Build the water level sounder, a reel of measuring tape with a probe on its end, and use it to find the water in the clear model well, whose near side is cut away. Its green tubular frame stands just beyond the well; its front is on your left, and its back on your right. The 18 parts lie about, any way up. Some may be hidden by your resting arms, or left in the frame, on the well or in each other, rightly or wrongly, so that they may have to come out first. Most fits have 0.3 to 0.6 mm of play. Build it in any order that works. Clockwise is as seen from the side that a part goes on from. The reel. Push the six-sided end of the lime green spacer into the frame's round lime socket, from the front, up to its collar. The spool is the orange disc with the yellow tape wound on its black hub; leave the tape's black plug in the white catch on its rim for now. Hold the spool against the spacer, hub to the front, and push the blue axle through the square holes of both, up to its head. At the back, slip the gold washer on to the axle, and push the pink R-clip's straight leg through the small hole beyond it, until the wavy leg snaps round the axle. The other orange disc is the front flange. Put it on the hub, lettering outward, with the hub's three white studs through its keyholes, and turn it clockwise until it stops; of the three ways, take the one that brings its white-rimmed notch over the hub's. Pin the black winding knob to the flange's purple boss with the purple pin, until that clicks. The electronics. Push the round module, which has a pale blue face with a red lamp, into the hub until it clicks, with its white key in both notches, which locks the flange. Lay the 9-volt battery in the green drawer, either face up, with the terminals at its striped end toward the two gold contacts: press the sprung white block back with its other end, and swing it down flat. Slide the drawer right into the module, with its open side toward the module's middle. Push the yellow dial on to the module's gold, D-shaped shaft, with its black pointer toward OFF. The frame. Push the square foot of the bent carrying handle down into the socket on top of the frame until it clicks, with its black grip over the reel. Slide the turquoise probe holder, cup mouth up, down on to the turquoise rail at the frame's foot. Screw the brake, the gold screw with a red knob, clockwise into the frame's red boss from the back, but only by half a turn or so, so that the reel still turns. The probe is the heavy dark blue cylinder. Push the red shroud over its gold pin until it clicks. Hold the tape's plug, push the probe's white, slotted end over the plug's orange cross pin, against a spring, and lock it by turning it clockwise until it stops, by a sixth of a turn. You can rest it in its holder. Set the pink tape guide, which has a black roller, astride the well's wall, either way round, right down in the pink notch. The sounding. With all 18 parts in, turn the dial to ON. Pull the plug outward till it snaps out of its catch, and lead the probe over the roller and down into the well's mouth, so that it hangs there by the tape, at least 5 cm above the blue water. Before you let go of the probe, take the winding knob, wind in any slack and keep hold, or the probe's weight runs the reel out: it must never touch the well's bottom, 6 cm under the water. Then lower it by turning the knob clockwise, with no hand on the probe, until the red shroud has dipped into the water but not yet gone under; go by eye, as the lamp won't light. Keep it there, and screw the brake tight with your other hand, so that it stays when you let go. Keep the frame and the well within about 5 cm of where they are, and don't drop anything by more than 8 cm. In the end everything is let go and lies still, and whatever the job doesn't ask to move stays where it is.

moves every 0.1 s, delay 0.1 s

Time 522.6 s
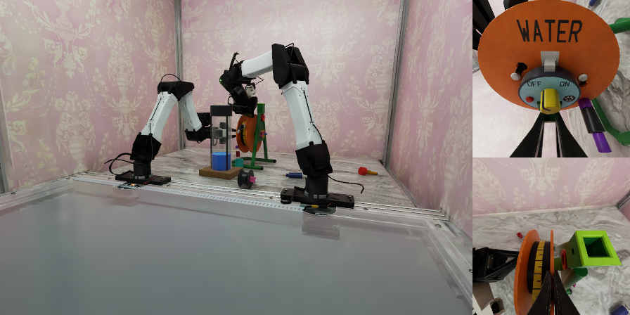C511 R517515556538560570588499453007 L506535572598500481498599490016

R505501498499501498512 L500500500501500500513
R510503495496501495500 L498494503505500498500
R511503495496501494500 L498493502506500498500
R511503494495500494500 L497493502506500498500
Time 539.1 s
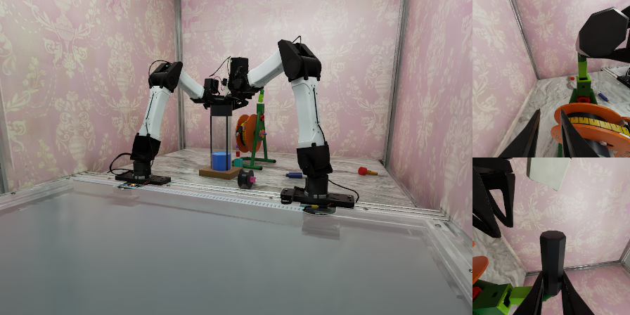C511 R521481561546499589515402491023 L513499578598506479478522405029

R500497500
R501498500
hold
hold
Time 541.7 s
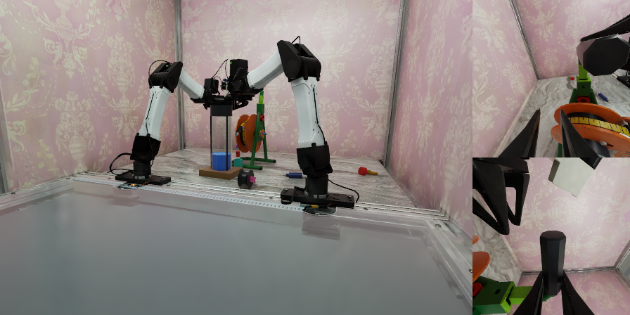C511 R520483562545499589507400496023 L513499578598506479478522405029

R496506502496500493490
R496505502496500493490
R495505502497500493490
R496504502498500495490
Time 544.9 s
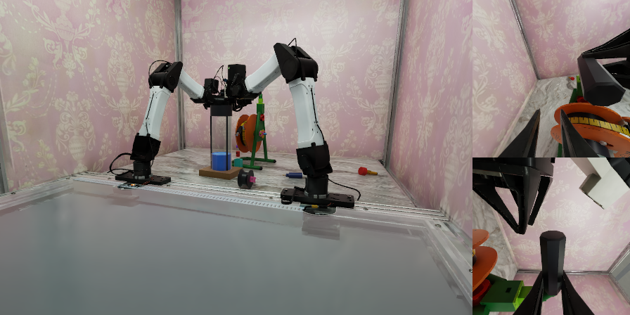C511 R518488562546500589497400501023 L513499578598506479478522405029

R499511503
R500514503497499499490
R500516504497499499490
R499517504496499499490
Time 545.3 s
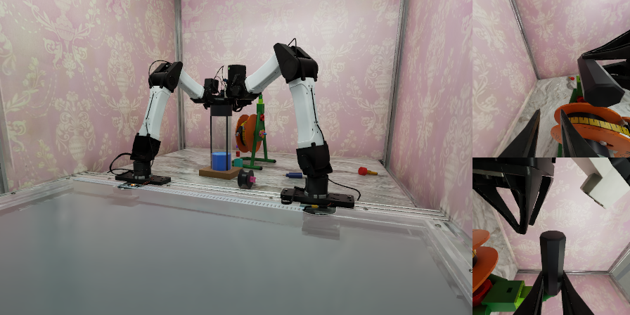C511 R518488562546499589497400501023 L513499578598506479478522405029

R499517504496498499490
R498516503496498499490
R498516503496498498490
R498515503496498498490
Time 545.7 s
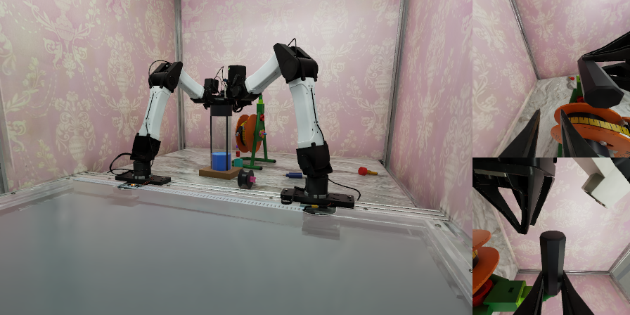C511 R518488562546500589498400501023 L513499578598506479478522405029

R498515504496499498490
R498514503496499498490
R498513503496499498490
R498513503496499498490
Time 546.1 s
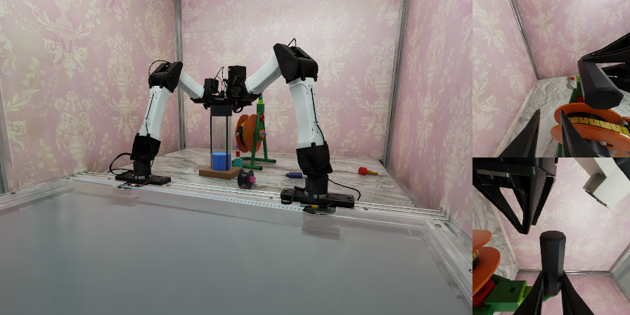C511 R518489562545500589498400501023 L513499578598506479478522405029

R498512503497499498490
R498512503497499498490
R498512503497499498490
R498511503497499498490
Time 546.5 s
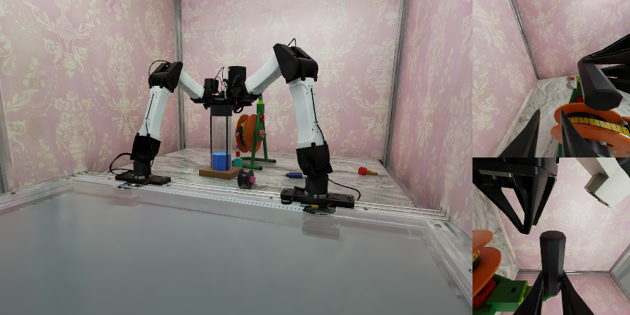C511 R518489562545500589498400501023 L513499578598506479478522405029

R498511503497499498490
R498511503497499498490
R498510503497499498490
R498510503497499498490
R498510503497499498490
R498511503497499498490
R498510503497499498490
R498510503497499498490
R498510503497499498490
R498513503497500498490
R498516502496500498490
R498519502496501498490
R498521501496502497490
R498521501496502497490
R499521502496502497490
R500521502496502497490
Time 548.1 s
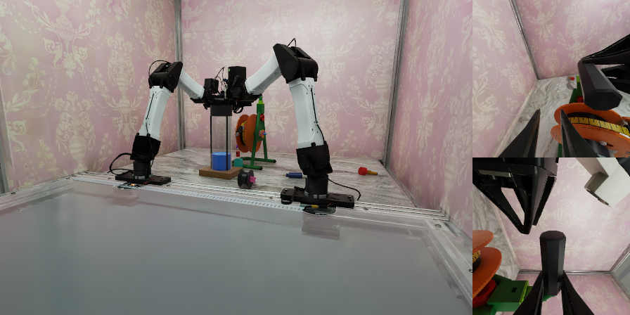C511 R519489562545500589499400500023 L513499578598506479478522405029

R500521502495502496490
R499521502495502496490
R499522502495502496490
R499521502495502496490
R500521502495502496490
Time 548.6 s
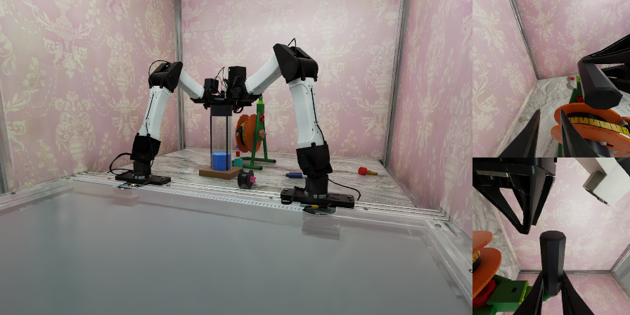C511 R519489562546499589500400499023 L513499578598506479478522405029

R500521502495502495490
R500518501495502496490
R500517501495501496490
R500517501494501495490
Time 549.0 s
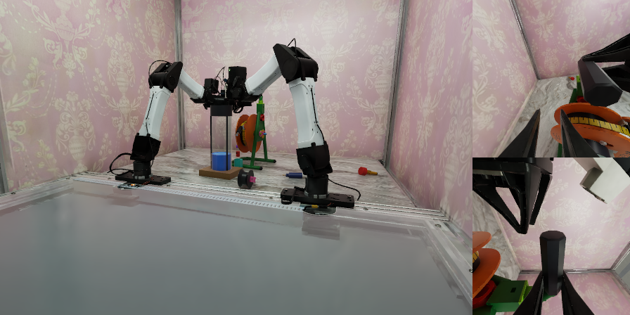C511 R519489562546499589501400498023 L513499578598506479478522405029

R500517502494501495490
R500517501494501495490
R500517501494501495490
R500517501494501495490
R500516501495501495490
R500517501495501495490
R500516501495501495490
R500516502494501496490
R500515502494501496490
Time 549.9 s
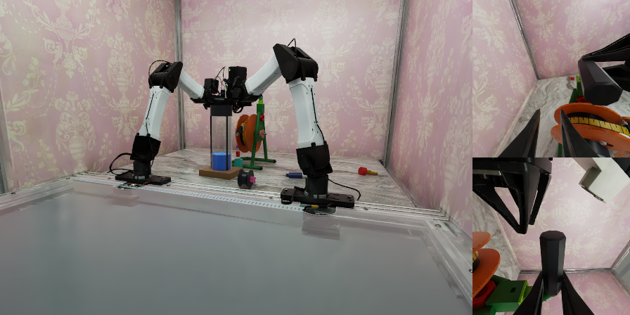C511 R519489562546498589501400498023 L513499578598506479478522405029

R500517501494501495490
R498517502493501495490
R498518503492500494490
R497517504492500493490
R497517505491499493490
R496518504491499492490
R496520504491499492490
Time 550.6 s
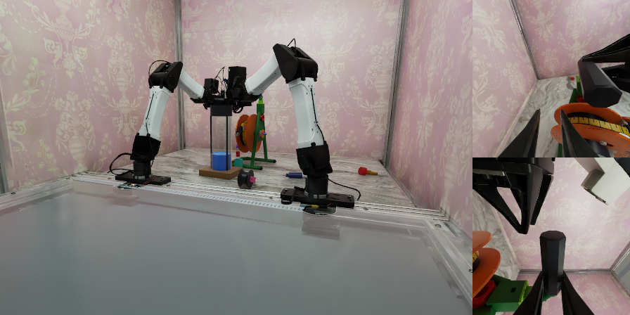C511 R519489562546499589500400499023 L513499578598506479478522405029

R495520503491499491490
R496521504491500491490
R496521504491500492490
R497521504492500494490
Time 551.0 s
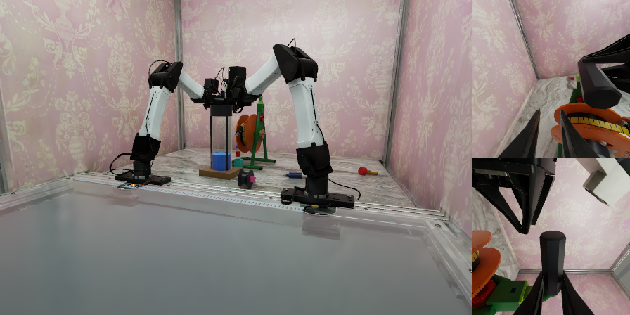C511 R519489562546499589499400500023 L513499578598506479478522405029

R498521503493500494490
R498521503493499494490
R497521503493499494490
R497520503493499494490
R497519503493499495490
R497519503493499494490
R497520503493499494490
R497521503493499494490
R497520503493499494490
R497520503493499494490
R497520503493499494490
R497520503493499494490
R497520503493499494490
R496520503493499494490
R496520503493499494490
R497518502493499495490
R498518502493499495490
R498518501493498495490
R498518501493497495490
R498518502493499495490
R498516502494501495490
R498516502493501496490
R499518502492501496490
R499518503491501495490
R499518503491501495490
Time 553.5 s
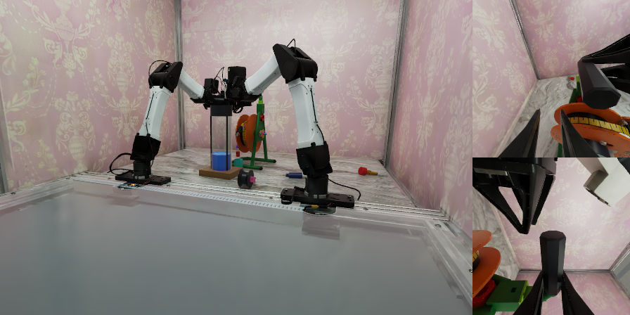C511 R519489562547499588499400500023 L513499578598506479478522405029

R498518502492500493490
R497518502492499492490
R497518502494499492490
R497518501495499492490
R498517501496499494490
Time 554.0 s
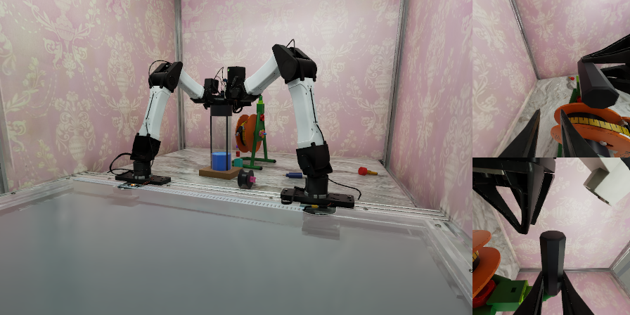C511 R519489562547499588499400499023 L513499578598506479478522405029

R499516501496499495490
R500500500500500500490
R500500500
R500499500
R501500500
R500499499
R500498499
R501497499
R501496499
R501495498
R501494498
R499499500
R498501500499500499490
R499501500498500498490
R500500501498500498490
R500501501497500497490
R499501501497500497490
R498502501496499496490
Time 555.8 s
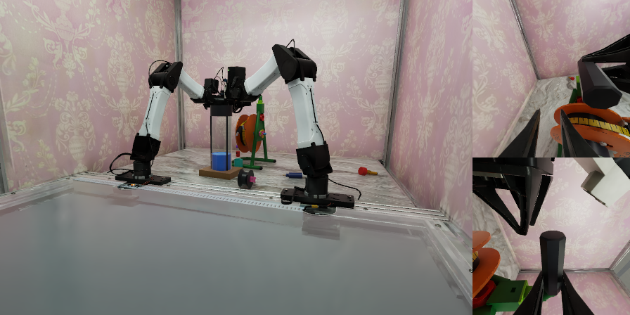C511 R518489562547498588500400498023 L513499578598506479478522405029

R498503502496499496490
R498503502496499495490
R497505502495499495490
R497507502494499494490
R497508503494499493490
R496510503493499493490
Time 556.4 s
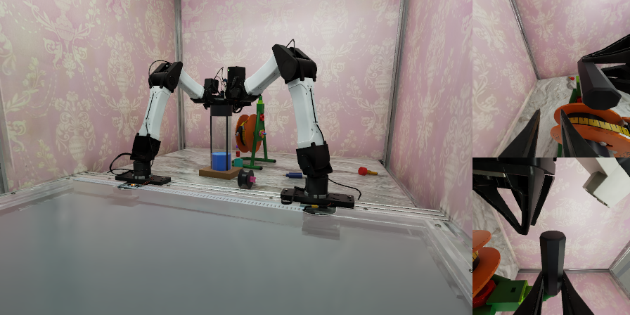C511 R518489562547499588499400499023 L513499578598506479478522405029

R496511503493499493490
R495512503493499492490
R495513503492499491490
R495514503492499491490
R495514503492499491490
R495514503492499491490
R495514503492499491490
R495514503492499491490
R496513503492499492490
R497513502493500493490
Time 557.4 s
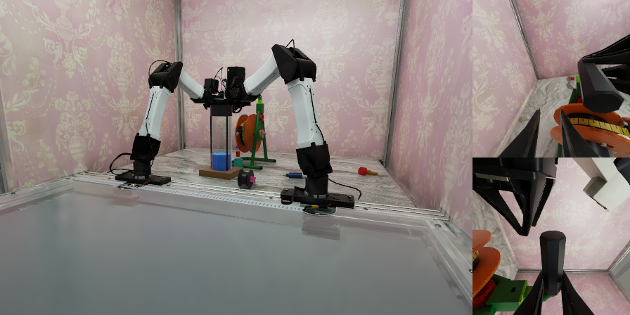C511 R518489563547499588497400500023 L513499578598506479478522405029

R498513501493500493490
R499513501494500494490
R499513501494500494490
R499513501494500494490
R499513501494500494490
R499513501494500494490
R499513501494500494490
R499513501494500494490
R499513501494500494490
R499513501494500495490
R500512502493499496490
R500512502493499497490
R501511502493499498490
R501511502493499499490
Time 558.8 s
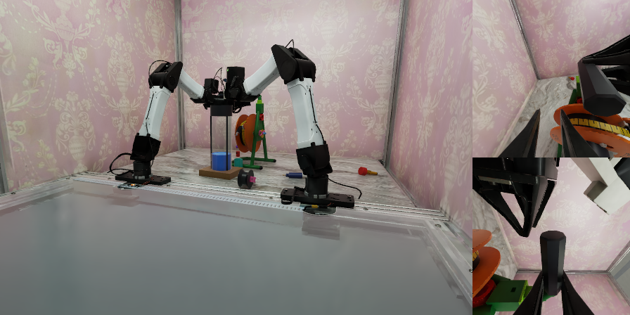C511 R517489563547499588496400501023 L513499578598506479478522405029

R500510503493498500490
R499509503493498501490
R499508503494497502490
R499509503493496502490
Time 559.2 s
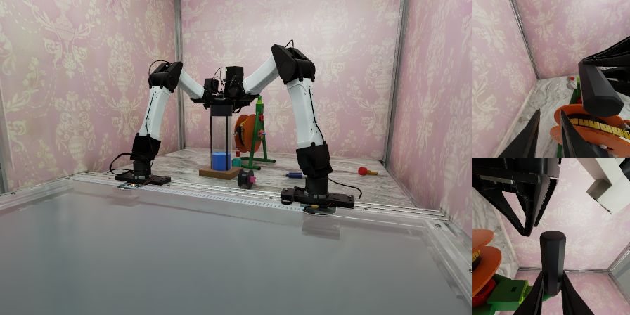C511 R517489563548500587497400502023 L513499578598506479478522405029

R500510503493495502490
R500511503493494502490
R500512503492494502490
R499512504492495502490
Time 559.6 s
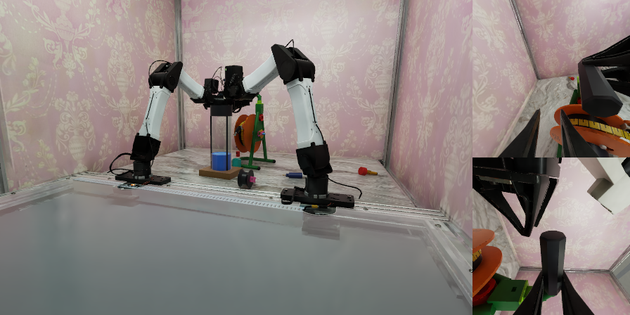C511 R517489563549501587498400503023 L513499578598506479478522405029

R499513504492496501490
R500512504493497501490
R500511504494498501490
R500511503494496501490
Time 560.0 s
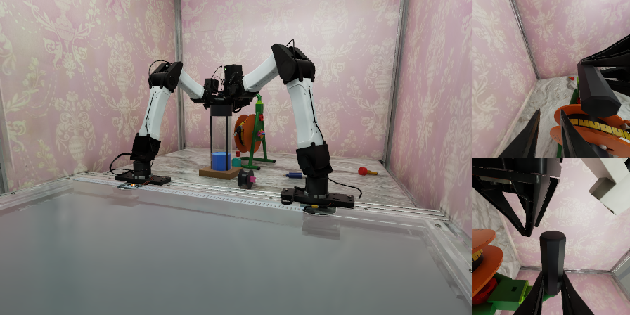C511 R517489563549503587499400504023 L513499578598506479478522405029

R500511503494495501490
R500511503494494501490
R500511503494494501490
R500511503494494501490
R500512503494495501490
R500512503494494501490
R500511503494494501490
R500511503494494501490
R500512503494494501490
R500512503494494501490
R500512503494494501490
R500512503494494501490
R500512503494494501490
R500512503494494501490
R499513503494494501490
R499513503494494501490
R499508502496496500490
R499503501497498500490
R499499501498499500516
